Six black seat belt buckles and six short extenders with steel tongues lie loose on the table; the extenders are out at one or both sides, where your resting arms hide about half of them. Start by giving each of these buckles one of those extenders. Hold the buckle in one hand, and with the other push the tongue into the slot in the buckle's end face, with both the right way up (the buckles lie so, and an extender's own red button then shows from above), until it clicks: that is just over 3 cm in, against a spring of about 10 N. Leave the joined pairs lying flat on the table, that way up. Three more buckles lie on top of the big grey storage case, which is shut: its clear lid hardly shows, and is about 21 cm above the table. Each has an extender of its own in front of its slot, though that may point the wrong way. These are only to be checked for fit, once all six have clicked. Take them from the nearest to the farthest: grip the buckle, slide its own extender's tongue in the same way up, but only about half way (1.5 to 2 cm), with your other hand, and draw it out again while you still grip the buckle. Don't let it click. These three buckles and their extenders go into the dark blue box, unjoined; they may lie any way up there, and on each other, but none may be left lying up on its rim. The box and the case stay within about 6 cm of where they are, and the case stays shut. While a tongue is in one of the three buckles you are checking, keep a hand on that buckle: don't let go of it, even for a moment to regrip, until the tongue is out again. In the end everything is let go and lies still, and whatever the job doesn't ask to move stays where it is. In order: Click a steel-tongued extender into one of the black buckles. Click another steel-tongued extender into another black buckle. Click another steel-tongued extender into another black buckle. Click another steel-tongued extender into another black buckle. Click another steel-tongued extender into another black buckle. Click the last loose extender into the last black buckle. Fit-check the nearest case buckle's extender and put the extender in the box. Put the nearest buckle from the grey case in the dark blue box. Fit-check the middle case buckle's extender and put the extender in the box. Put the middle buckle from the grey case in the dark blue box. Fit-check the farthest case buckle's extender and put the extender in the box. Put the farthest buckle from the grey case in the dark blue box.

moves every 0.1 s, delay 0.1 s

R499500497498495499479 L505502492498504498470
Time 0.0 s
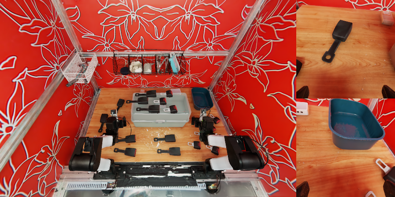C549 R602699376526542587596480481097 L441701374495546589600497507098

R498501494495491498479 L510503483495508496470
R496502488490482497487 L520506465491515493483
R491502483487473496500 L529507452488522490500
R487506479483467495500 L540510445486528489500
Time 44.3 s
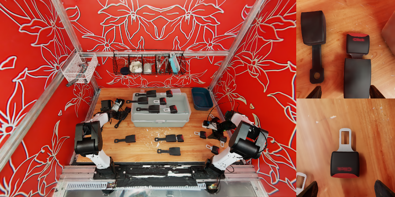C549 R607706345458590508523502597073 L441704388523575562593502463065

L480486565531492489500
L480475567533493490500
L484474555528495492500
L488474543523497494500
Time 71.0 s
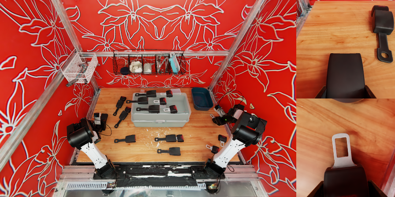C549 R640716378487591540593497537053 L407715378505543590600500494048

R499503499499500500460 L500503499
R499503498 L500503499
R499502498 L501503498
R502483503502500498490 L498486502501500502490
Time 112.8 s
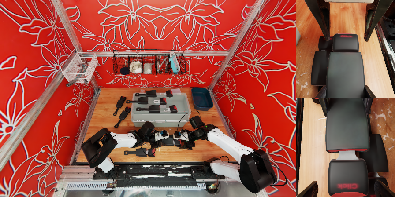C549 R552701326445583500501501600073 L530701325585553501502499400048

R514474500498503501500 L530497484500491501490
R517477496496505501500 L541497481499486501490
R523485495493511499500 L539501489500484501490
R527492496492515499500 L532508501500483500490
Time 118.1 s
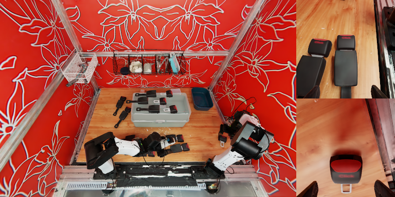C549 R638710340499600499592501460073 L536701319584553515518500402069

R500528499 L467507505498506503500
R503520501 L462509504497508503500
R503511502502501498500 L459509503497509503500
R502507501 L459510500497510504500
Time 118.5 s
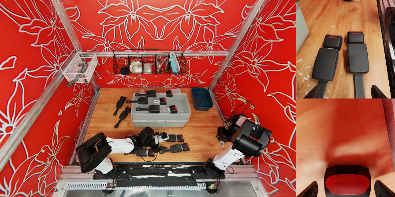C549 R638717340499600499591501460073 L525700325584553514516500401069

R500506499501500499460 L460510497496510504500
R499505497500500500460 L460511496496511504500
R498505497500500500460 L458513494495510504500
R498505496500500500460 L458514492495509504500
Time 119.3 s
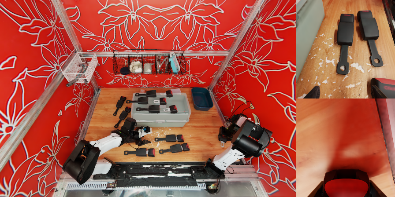C549 R639714340501600501591500459053 L499701333582556510511501401069

R486458501503512498490 L463508488495507503500
R469476494500521501490 L465504490496506502500
R457490492499529504490 L466503491496506501500
R453496493499535504490 L466504489496506501500
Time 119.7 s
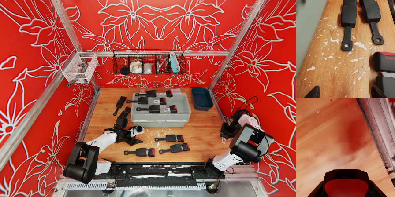C549 R634705341503600503584500446053 L486702335579560511512502401069

R456495497500540503490 L467506488495505501500
R458493501502543501490 L467506486494505501500
R459493502503544501490 L469505486494505500500
R459494501503545501490 L469504487494504500500
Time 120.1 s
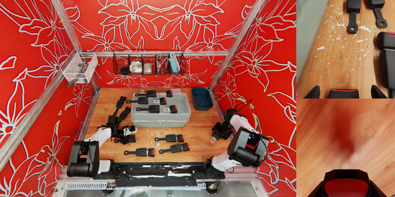C549 R620706341502600502560500420053 L473704336577563512512504401069

R459494501502545502490 L471504487494504499500
R459495501502545502490 L472504486493504499500
R459495500502546502490 L478504486493504499500
R459495499502546502490 L483503486493504499500
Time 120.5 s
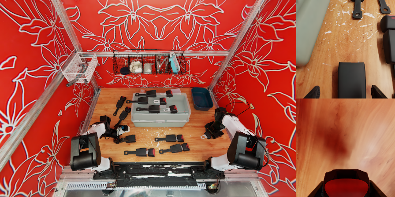C549 R607706341501600502525502403053 L462705338575564514513506401069

R461496500502545502490 L489502485493504499500
R462499499501544502490 L491502485492503499500
R473512498499535502490 L496502485492502498500
R482524497498526501490 L500502486491502498500
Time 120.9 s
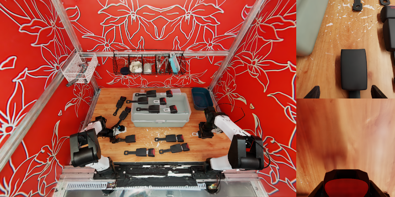C549 R595707341501600501488502401053 L457705338574566514511508401069

R492526498498517500490 L504502486491502497500
R496521501499509500490 L504502487490501497500
R497509505502504500490 L505501487490500497500
R498502506503502500490 L505501487490500497500
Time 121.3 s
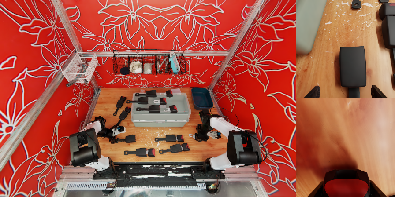C549 R594714340501600498475498403053 L457705337574566512510507401069

R498500503 L504500489492500497500
L503500492494500498500
R498500498 L502500495496500498500
R498500498 L501499498
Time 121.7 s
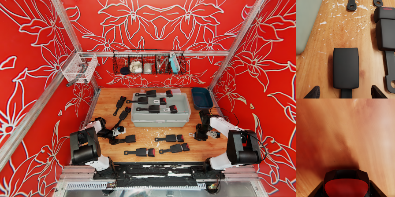C549 R594714341501600500473500404053 L458705335576565508510500401069

R498504498
R499508499
R499510499
R500509500
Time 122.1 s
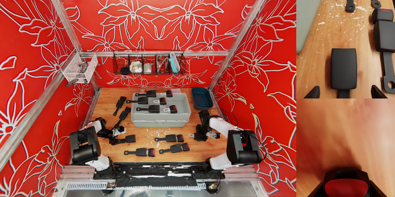C549 R594716340501600499474499404053 L458705334576565507510499401069

R500505502501500500522
R500503503501499500522
R500503502501499500520
R500502501
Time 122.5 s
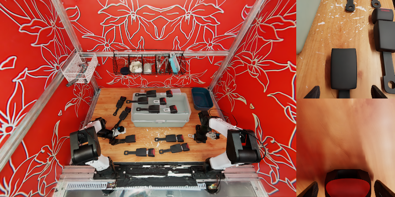C549 R594717340501600500474500404073 L458705334576565507510499400069

hold
hold
hold
hold
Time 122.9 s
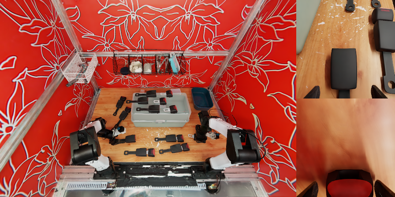C549 R594717340501600500474500404073 L458705334576565507510499400069

hold
hold
hold
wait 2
R500492499
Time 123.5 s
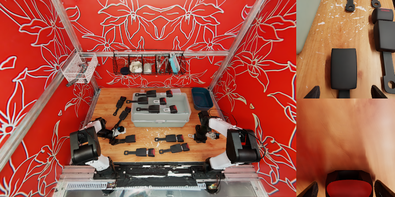C549 R594718340501600500474500403073 L458705334576565507510499400069

R500484499
R500471499500498500500
R500459502503496500500
R501461503507486499500
R502471499508477498500
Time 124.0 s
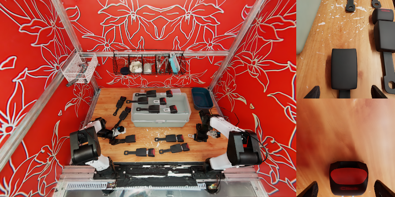C549 R594710341501600502478503402073 L458705335576564507510500400069

R503482496508469497500
R504487497509464497500
R504490498510462496500
R504490501512460497500
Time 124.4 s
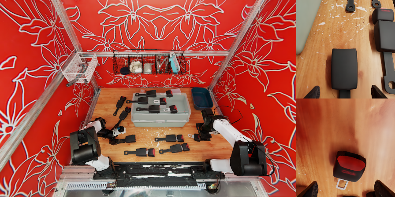C549 R594706340501600510510510401073 L458705335576564507510500400069

R504489505514460497500
R504489506514460498500
R503489507515459498500
R502489507515458498500
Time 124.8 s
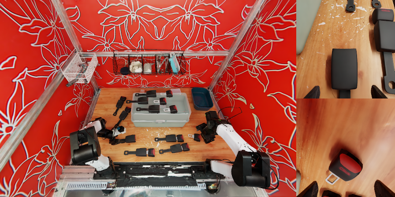C549 R595704339496598519546518413073 L458705335576564507510500400070

R501489508516458498500
R500489509517458498500
R499490509517458498500
R498490508518457498500
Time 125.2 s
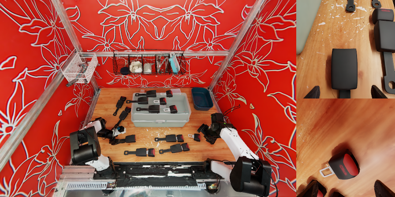C549 R596703339489596526575526438073 L458705335576564507510500400070

R498491509519457498500
R498491509520457498500
R497492509520457498500
R496492509520456499500
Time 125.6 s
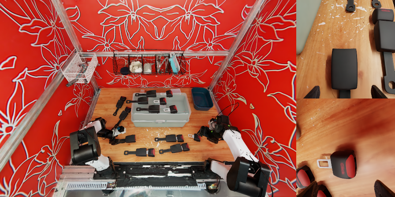C549 R597703339478592531592530474073 L458705335576564507510500400070

R496494508520456499500
R496496507520457499500
R495496507521457500500
R495495507521457500500
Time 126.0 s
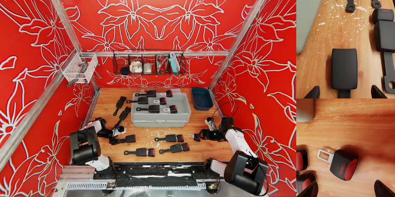C549 R597704339466588532594531516073 L458705335576564507510500400070

R495496507521457500500
R496494508522458500500
R497492508523458500500
R497492508523459501500
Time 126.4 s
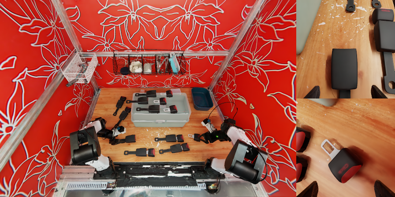C549 R596706339453584527579526555073 L458705335576564507510500400070

R497492506522459501500
R497493505522459502500
R497493503520461502500
R497494502519463502500
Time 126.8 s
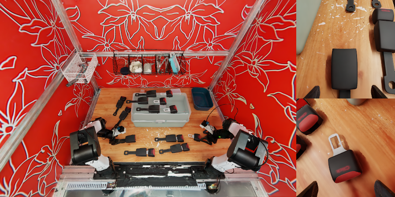C549 R596707340444580520551515585073 L458705335576564507510500400070

R496493501516471503500
R496492501512479503500
R496491501508488504500
R496490501505494504500
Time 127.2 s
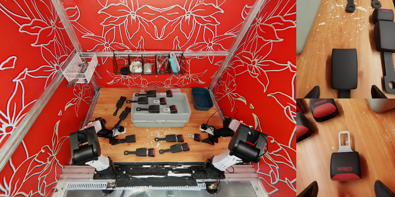C549 R596708339440579514527504596073 L458705335576564507510500400070

R496490501503498504500
R496490502502500504500
R496491502501501504500
R496491502501502504500
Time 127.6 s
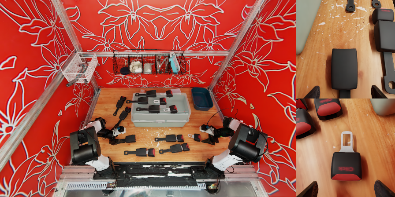C549 R596708339440579513524502597073 L458705335576564507510500400070

R497492502501502504500
R498493502501501503500
R500495501
R500498501
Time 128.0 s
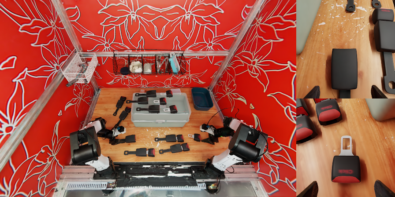C549 R595706340437576514525502597073 L458705335576564507510500400070

hold
hold
hold
R496510500 L505510501
R491520501500501499500 L510519501
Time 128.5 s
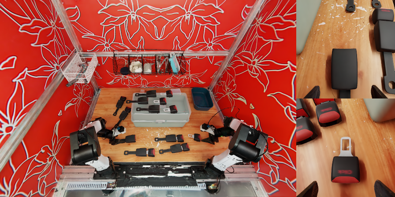C549 R595706340437576515525502597073 L458705335576565508510500400070

R488529502 L514528501499499500500
R486533504 L517533499
R490528508 L514527501
R494523508501503499500 L510521504
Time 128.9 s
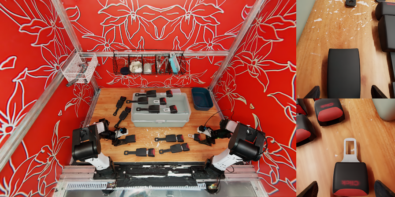C549 R591712339437576514524503597073 L461712335576565507509499400070

R497514507501503499500 L506512504501498500493
R499509505 L504507501500498500493
R498507503 L504504498499499500495
R498506501 L504504495
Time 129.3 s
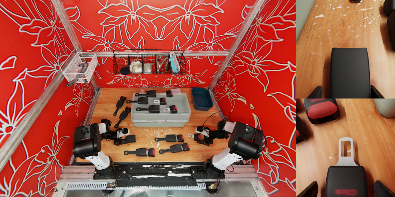C549 R591715341438577516526501596073 L462716337575565510511501401064

R497506500 L504503494
R497506499 L504503494
R497505499499500501460 L503502495499500499460
R499503500500500500460 L502501497499500499460
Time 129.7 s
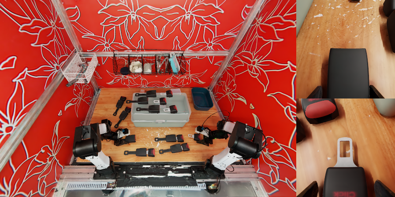C549 R590716340438577516527502596056 L463716336576565508511500401048

R500501500500500500460 L501500499500500500460
R500501500500500500460 L500501499500500500460
R500501500500500500460 L500501499500500500460
R500501500500500500460
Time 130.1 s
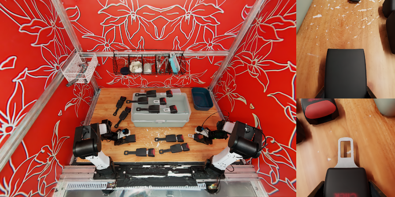C549 R590716341437576516527502596053 L464716336576564509512500401048

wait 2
R503489506503499498490 L498488506504500501490
R507476512507499496490 L497476512507500502490
R504462510507499496490 L499465511507500502490
R501450507506499496490 L502458509506500501490
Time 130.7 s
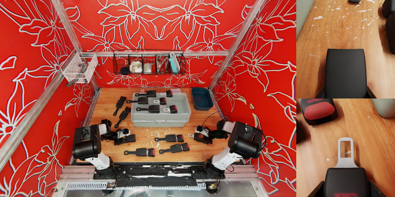C549 R591713343439577519527498596053 L463713337575565511511504401048

R485448499504496499490 L511456503
R470451491501494501490 L519457497500498499490
R454455486500491503490 L531463490496497498490
R447454486500490504490 L537468486495495497490
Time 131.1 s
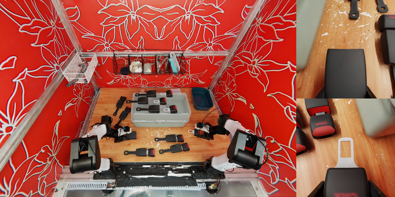C549 R584701342439578518518492598053 L469701336575565512509508401048

R444454488501490505490 L540471488495494497490
R443453490502491506490 L540473491495492497490
R443455491501491506490 L540466502498491497490
R442457493501491506490 L541459510502490497490
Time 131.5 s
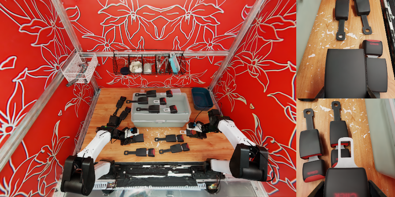C549 R564690338435576508501491600053 L483694327576565507508502400048

R441467497496490507490 L541460513503490497490
R439477500492488507490 L542459516504489497490
R445488500491490506490 L540461518505489496490
R452495498492493504490 L537463517505489496490
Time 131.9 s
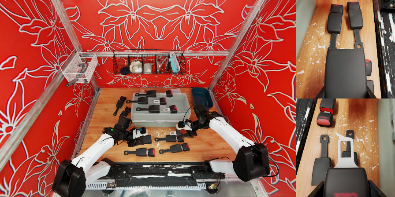C549 R545685335433574489484500599053 L495689323574567505510496401048

R467493498497498504490 L529470518505490496490
R476488503500501504490 L523476518505491497490
R486486508503503505490 L516479521507492496490
R491486509503502504490 L513477521509494495490
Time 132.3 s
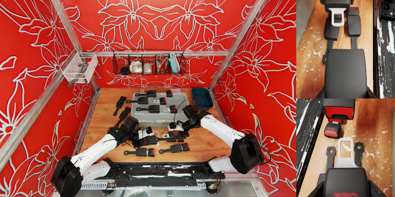C549 R537687332434573483481505598053 L501688322571570505515491402048

R494487508503502504490 L511474522510495494490
R495487507503501504490 L511474521511497493490
R495487507504501504490 L512474521511498493490
R495487507504500504490 L512473520511498493490
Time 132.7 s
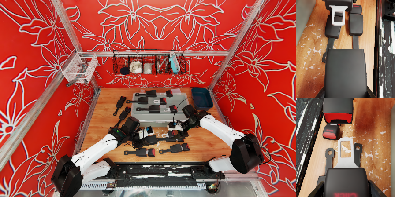C549 R537687333433573484482506598053 L501688323571570507518491402048

R496488506504500504490 L511475518510498494490
R497489504503500503490 L508482514508499495490
R499494502 L504491507505500497490
R500496501 L501498503
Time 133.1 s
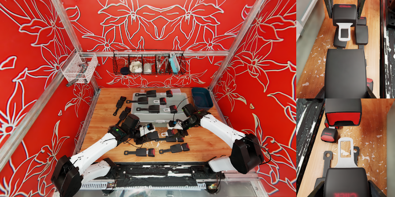C549 R536685334431571485482504598053 L504682327574566513519499402048

R501497500
R501497500
hold
hold
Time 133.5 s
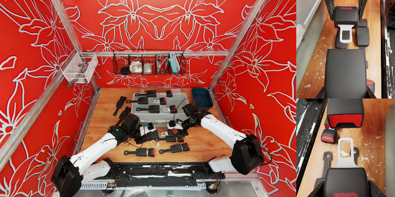C549 R536684334431571486482502598053 L504682327574565514519499402048

hold
hold
hold
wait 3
R498501500 L500501499
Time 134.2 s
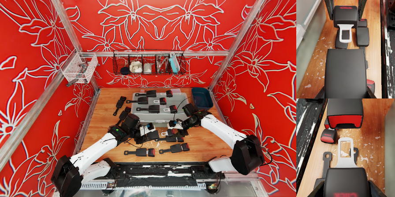C549 R536684334431571486482502598053 L504682327574565514519500402048

R496500499 L500500500
R495500499
R493500498
R493500499
R493500500
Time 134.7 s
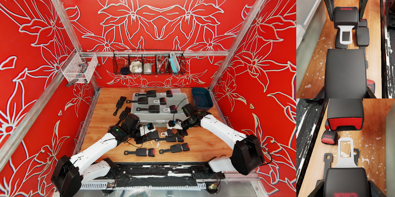C549 R534684333431571485482503598053 L504682327574565514519500402048

R493500500
R493501500
R494501500
R495501501
